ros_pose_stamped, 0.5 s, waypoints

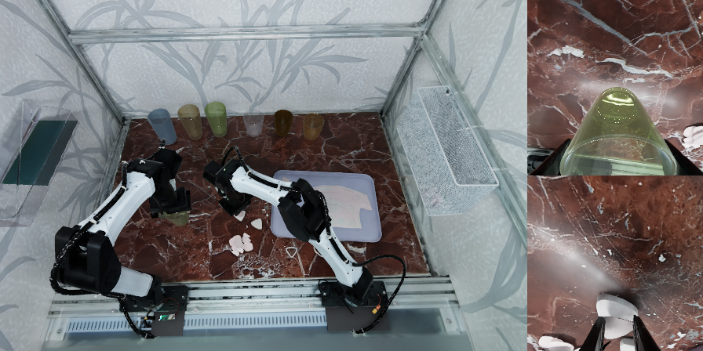R 282 52 33, -2 -1 -100, 67 -74 0, 25. L 240 243 122, -1 0 -100, 22 -98 0, 72. Camera -132 -36 963, 51 0 -86, -2 -100 -1
right_pose: {position: {x: 0.2815, y: 0.0519, z: 0.0332}, orientation: {x: 0.933, y: 0.359, z: -0.009, w: 0.001}}
right_gripper: {position: 0.0255}
left_pose: {position: {x: 0.2404, y: 0.2430, z: 0.1216}, orientation: {x: 0.994, y: 0.111, z: -0.006, w: 0.000}}
left_gripper: {position: 0.0722}

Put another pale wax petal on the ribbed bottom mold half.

right_pose: {position: {x: 0.2808, y: 0.0521, z: 0.0291}, orientation: {x: 0.933, y: 0.359, z: -0.006, w: 0.002}}
right_gripper: {position: 0.0150}
left_pose: {position: {x: 0.2403, y: 0.2430, z: 0.1215}, orientation: {x: 0.994, y: 0.110, z: -0.006, w: -0.001}}
left_gripper: {position: 0.0519}
